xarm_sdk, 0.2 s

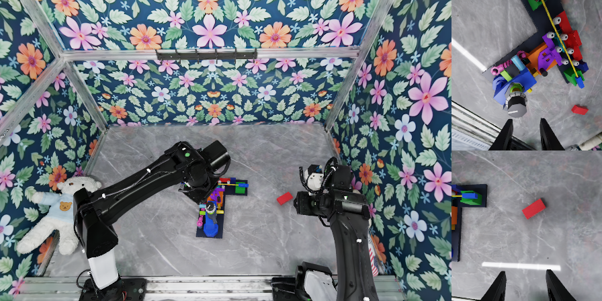R 218 -305 179, 45 18 -88, 0 -98 -20, 42. L 248 7 191, 15 -8 -99, 77 -62 16, 29. Camera -119 -67 883, 62 1 -78, 0 -100 -1
right.set_servo_cartesian([217.7, -305.3, 179.5, -166.9, -25.9, -6.0])
right.set_gripper_position(388)
left.set_servo_cartesian([248.3, 6.9, 190.5, 170.5, -2.0, 51.4])
left.set_gripper_position(269)

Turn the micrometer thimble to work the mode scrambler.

right.set_servo_cartesian([217.5, -305.1, 179.4, -166.9, -26.0, -6.0])
right.set_gripper_position(392)
left.set_servo_cartesian([233.1, 0.6, 176.7, 175.4, 1.6, 54.8])
left.set_gripper_position(276)
